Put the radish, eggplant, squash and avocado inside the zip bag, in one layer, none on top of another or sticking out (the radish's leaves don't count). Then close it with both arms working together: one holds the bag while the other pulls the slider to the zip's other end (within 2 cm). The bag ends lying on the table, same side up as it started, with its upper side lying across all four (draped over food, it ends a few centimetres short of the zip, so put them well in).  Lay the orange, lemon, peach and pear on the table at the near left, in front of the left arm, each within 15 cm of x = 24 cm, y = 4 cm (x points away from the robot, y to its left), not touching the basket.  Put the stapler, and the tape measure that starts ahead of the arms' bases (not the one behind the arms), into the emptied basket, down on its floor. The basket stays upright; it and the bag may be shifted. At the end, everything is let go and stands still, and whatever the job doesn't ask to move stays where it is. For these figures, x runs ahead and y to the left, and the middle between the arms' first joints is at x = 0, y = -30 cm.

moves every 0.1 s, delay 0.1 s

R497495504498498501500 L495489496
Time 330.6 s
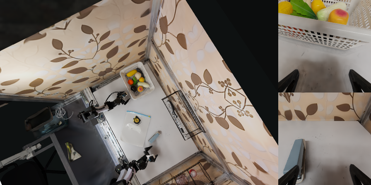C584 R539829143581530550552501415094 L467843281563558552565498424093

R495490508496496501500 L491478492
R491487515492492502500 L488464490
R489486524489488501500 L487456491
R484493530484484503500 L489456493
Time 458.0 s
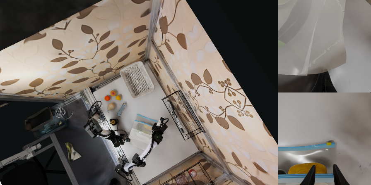C584 R547828207514594530592499461032 L472848162570564469484473405000

R521539517505496500500 L494512505503500503500
R519548515503496501500 L493512505503501503500
R515552513502496501500 L493512505503501503500
R509543510502497501500 L493512505503501504500
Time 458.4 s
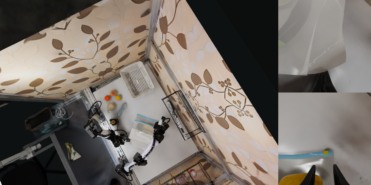C584 R552836210513593534593500463032 L472848162571564470484473405000

R505536508502498500500 L493512505503501504500
R503534506 L493512505503501504500
R502534503 L493512505503501504500
R501529502 L493512505503501504500
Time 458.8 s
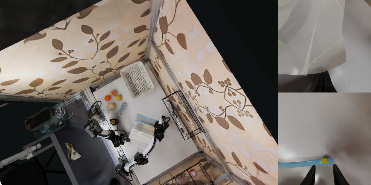C584 R553841211514592536593500464032 L472848162571564470484473405000

R501526501 L493512505503501504500
R500524500 L493512505503501504500
R499523500 L493512505503501504500
R499523499 L493512505503501504500
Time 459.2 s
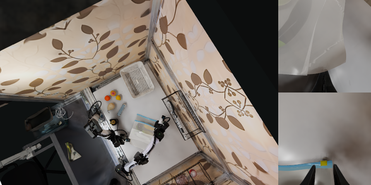C584 R554842212515592537593499464032 L472848162571564470484473405000

R499522498 L493512505503501504500
R499515498 L492512505503501504500
R500506500 L492512504503501504500
R501498501 L492512505503501504500
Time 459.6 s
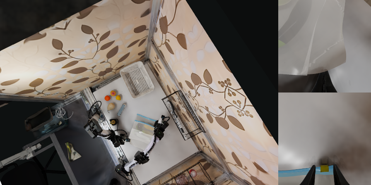C584 R553848211512593535594501465032 L472848162571564470484473405000

R501496501 L493512505503501504500
R500497500 L493512505503501504500
R500497500 L493512505503501504500
R500497500 L493512505503501504500
R500497500 L493512505503501504500
R500497500 L493512505503501504500
R500497500 L493512505503501504500
R500497500 L493512505503501504500
R500497500 L492512505503501504500
R500498500500500500468 L492512505503501504500
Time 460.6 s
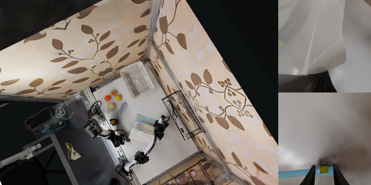C584 R553848212513593536594501465032 L472848162571564470484473405000

R500498500500500500468 L492512505503501504500
R500498500500500500487 L493512505503501504500
R501498500500500500488 L493512505503501504500
R501498500500500500488 L493512505503501504500
R500498500 L493512505503501504500
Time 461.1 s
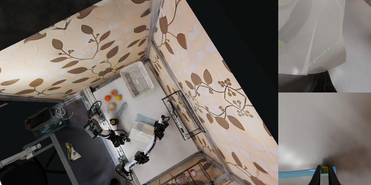C584 R553848212512593536594501465014 L472848162571564470484473405000

L493512505503501504500
L492512505503501504500
L492512505503501504500
L493512505503501504500
L493512505503501504500
L493512505503501504500
L492512505503501504500
L493512505503501504500
L493512505503501504500
R487499505 L493512505503501504500
R474498509 L492512505503501504500
R459498513 L492512505503501504500
R446496518 L493512505503501504500
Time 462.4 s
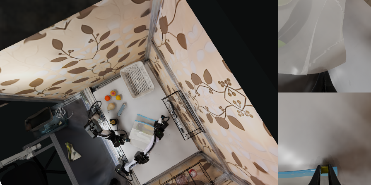C584 R550848212512592536594501466014 L472848162571564470484473405000

R439497520 L493512505503501504500
R437497520 L493512505503501504500
R438497518 L492512505503501504500
R440496516 L493512505503501504500
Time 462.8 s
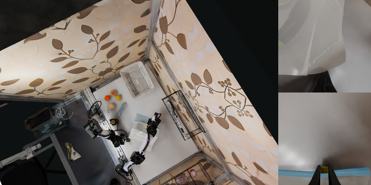C584 R535848219512592536595501467014 L472848162571564470484473405000

R441496515500503500490 L493512505503501504500
R441496514500504500490 L493512505503501504500
R442496513500504500490 L492512505503501504500
R443497513500505500490 L493512505503501504500
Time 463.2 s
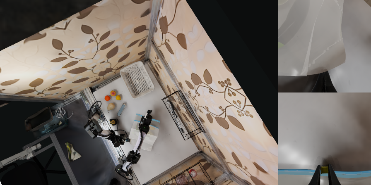C584 R516848226512592536595500469014 L472848162571564469484473405000

R450497511500505500490 L493512505503501504500
R457497508500505500490 L493512505503501504500
R469496505500506500490 L492512505503501504500
R478496502500506500490 L492512505503501504500
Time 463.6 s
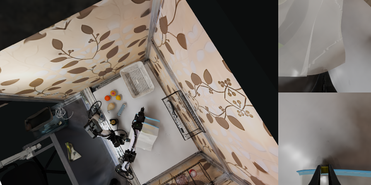C584 R502848230512592536595500470014 L472848162571564469484473405000

R485496500500505500490 L493512505503501504500
R489496499500505500490 L493512505503501504500
R492496498500505500490 L493512505503501504500
R494496498500504500490 L492512505503501504500
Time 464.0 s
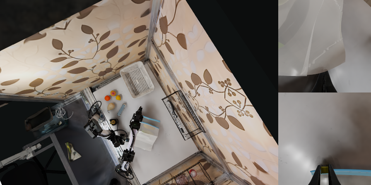C584 R499848231512592536595500468014 L472848162571564469484473405000

R495497497500504500490 L492512505503501504500
R495496497500504499490 L493512505503501504500
R495496498500503499490 L493512505503501504500
R495497498 L493512505503501504500
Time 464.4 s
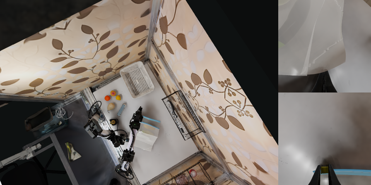C584 R499848231512592536594500467014 L472848162571563469484473405000

R495496498 L492512505503501504500
R497497497 L492512505503501504500
R497497497 L493512505503501504500
R498498497 L493512506503501504500
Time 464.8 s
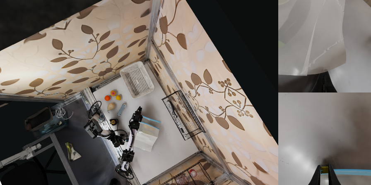C584 R499847231514592537594499466014 L472848162571563469484473405000

R497500498 L493512506503501504500
R497502498 L492512505503501504500
R497503498 L492512505503501504500
R497503498 L492512505503501504500
R497503498 L493512506503501504500
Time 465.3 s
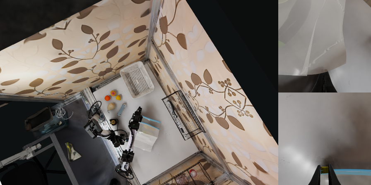C584 R499846231515592537594498466014 L472848162571563469483473405000

R498502498 L492512506503501504500
R498502498 L492512505503501504500
R498502498 L492512505503501504500
R498502499 L492512506503501504500
R498502499 L493512506503501504500
R498501499 L493512506503501504500
R498501499 L492512505503501504500
R498501499 L492512505503501504500
R498501500 L493512506503501504500
L493512506503501504500
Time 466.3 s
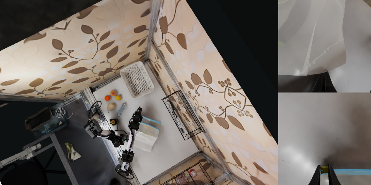C584 R499846230515592536594498465014 L471848161571563469483473405000

L493512506503501504500
R500500500500500501516 L493513506503501504500
R502498500500500501516 L493512506503501504500
R502498500499499500513 L493512506503501504500
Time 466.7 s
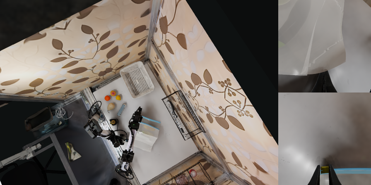C584 R497847229513593534592501462028 L471848161571563469483473405000

R509496505502496497500 L493512506503501504500
R513481509504495494500 L493512506503501504500
R515468512505494493500 L493512506503501504500
R517449509505494493500 L496500505502501502500
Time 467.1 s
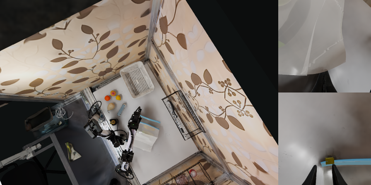C584 R494847226510595529591503459028 L471848161571563469483473405000

R519434508506494493500 L499488504501501500500
R525433488505497493500 L502474503501501497500
R532439469503500494500 L507459501499501495500
R539452445500503495500 L510443498497500493500
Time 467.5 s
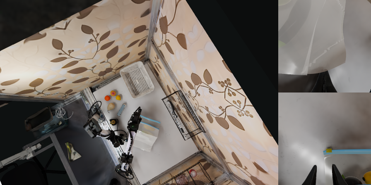C584 R495830224510594532591504459028 L469848163569567471483476404000

R548465432498506495500 L515426494494500491500
R550475425496507496500 L516412491492500489500
R548478426497506496500 L515408493491499490500
R545478429498505496500 L507421500494499493509
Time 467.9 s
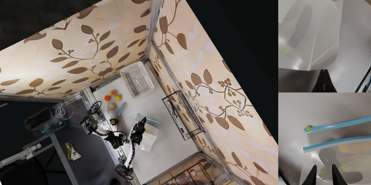C584 R505820199511596525584504445028 L470835163569567472482478404000

R543478430498503495500 L501435507496499496509
R540479438498501495500 L494449514498499499526
R537483444497499495500 L491456518498499501520
R532488454497497495500 L488459520498499502531
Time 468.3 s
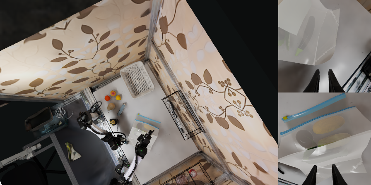C584 R515813177513597522575505434028 L466827168565573477484483403026

R528492461496496496500 L485461521497499503521
R524494469497494495500 L482464522497499505531
R522494475498494495500 L480468524497499506520
R519495483498493494500 L477471527498498507521
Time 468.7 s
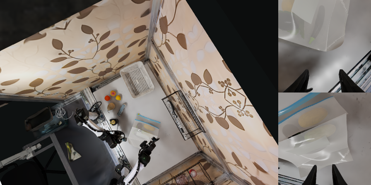C584 R519810165512598518571504430028 L458824178555582483486489402066

R518496489499492494500 L474474530498498508511
R517498494499491494500 L468478536500497511512
R518498494499492494500 L464481541501496514507
R518498496499492494500 L462485542501495515509
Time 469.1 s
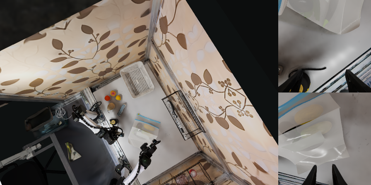C584 R519810162511598517571504429028 L447824191540591492490496401082

R517498498500492493500 L461488541501495515505
R517497499500491493500 L467489534501496512506
R518497500501491493500 L472490528500497510500
R518497500501492493500 L480491519499498506500
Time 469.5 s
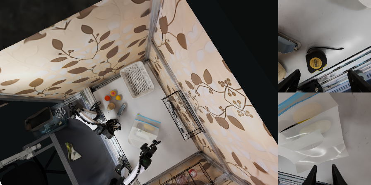C584 R519810161511598516571504429028 L434824205521598502497502400090

R518498500501492493500 L486491514498499503500
R516498502501492493500 L493491507496500500500
R512498504500492494500 L498491503495500498500
R508498503500493495500 L502491498495500496500
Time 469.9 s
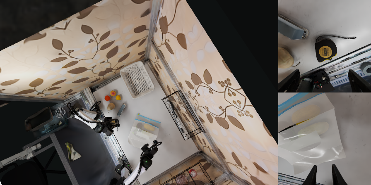C584 R521809161512598518572503431028 L429824210513599505498505400090

R505499502499495496500 L505491495494501494500
R504499501500497498500 L507491494494501493500
R502500501 L508491493493501492500
L509491493494500492500
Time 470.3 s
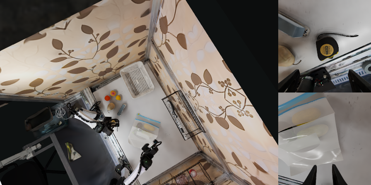C584 R523809162515597518576500435028 L428824211512599505498506400090

L509491493494500492500
L508493494495500494500
L507495495496500495500
L506497496497500497500
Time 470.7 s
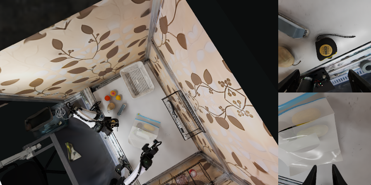C584 R523809162515597518576500435028 L429822210516599502498502400090

L504498497498500498500
L503499498
L502499499
hold
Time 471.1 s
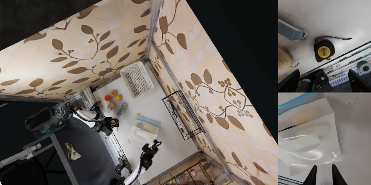C584 R523809162515597518576500435028 L430822209517598500498501400090

hold
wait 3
L499510500500498500500
L497521499500497500500
L497535499500496500500
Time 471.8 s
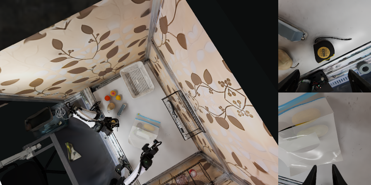C584 R523809162515597519576501435028 L430824209517598500498500400090

L498542499500496500500
L504539498500496498500
L508536496499497497500
L511530496499498497500
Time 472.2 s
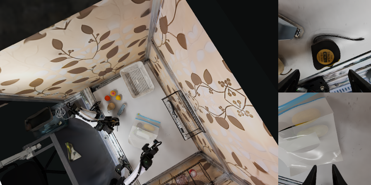C584 R523809162515597519576501435028 L429836210515599501501501400090

L510526497499499497500
L509519498500499497500
L506515499
L504510500
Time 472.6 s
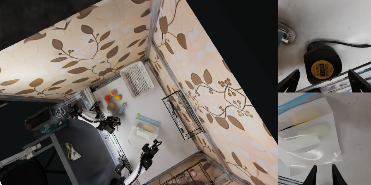C584 R523809162515597518576501435028 L431843209517599500502500400090

L501507502
L500506503501500500494
L498506504502499500494
L497506504502500501488
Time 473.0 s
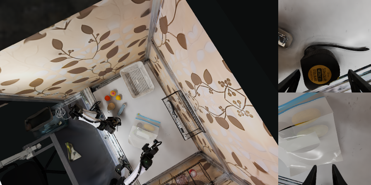C584 R523809162515597518576501435028 L432843208518598499502499400085

L497506504502500501488
L498504504502500501488
L499503503502500500488
L499502501501500500488
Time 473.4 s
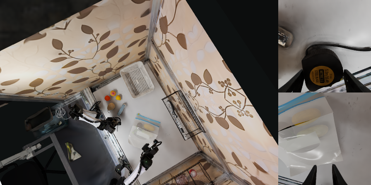C584 R523809162515597518576501435028 L431844209518598501502500400070

L499501501500500500488
L499501501500500500494
L499501501500500500494
L498488500500500500494
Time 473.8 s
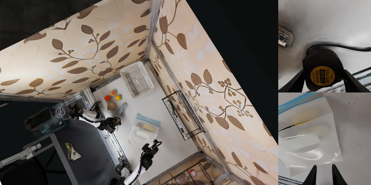C584 R523809162515597518576501435028 L431844209518598501502500400069

L497475500500500500504
L496455501
L500436499
L505423502499497498500
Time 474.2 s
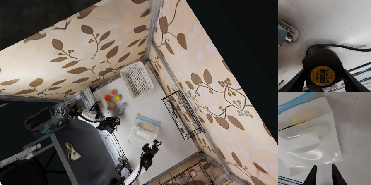C584 R523809162515597518576501435028 L431836210517599501502501400069

L505421510500494500500
L508436526501487502500
L512451539502481503500
L515468547502478504500
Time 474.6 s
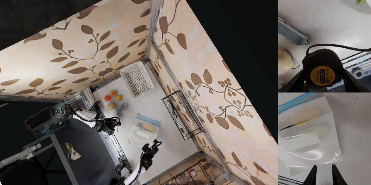C584 R523809162515597518576501435028 L437815214521598502515499401069

L518474546501478503500
L526474547500476501500
L531472549499474499500
L539472556499472497500
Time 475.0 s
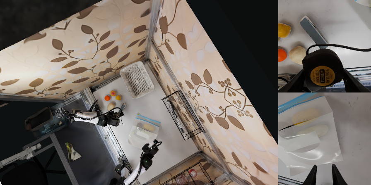C584 R523809162515597518576501435028 L445810231514598510545503411069

L543472561499470496500
L548477567500472495500
L551482571501475494500
L552487574502480491500
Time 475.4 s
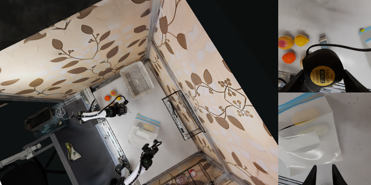C584 R523809162515597518576501435028 L459806254510598515571503430069

L555488576505484487500
L558487577507487484500
L561485578509489482500
L563484581510490481500
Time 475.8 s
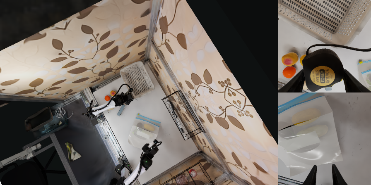C584 R523809162515597518576501435028 L474808278514597520583500445069

L562484582510490481500
L555500573507491486500
L549515563505492490500
L532536539499495498500
